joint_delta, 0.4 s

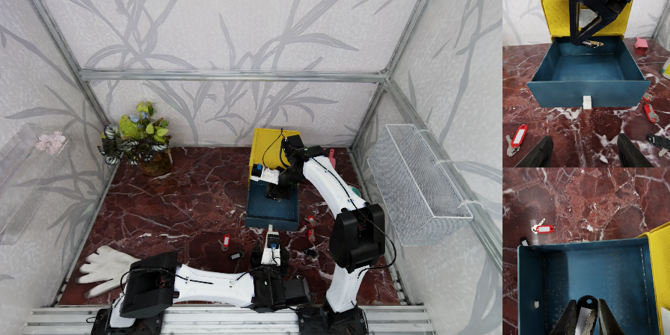R joints 16 106 95 -67 -28 -62, 359 -124 181, 7 50 -86, 99 -16 -2, 23. L joints -85 119 85 -33 -69 -65, 189 -119 146, 93 -7 -35, -8 -100 -1, 65. Camera -108 -49 898, 63 -1 -78, 0 -100 1

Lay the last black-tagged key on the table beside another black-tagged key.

R500484508499480507496 L500500500500500500499
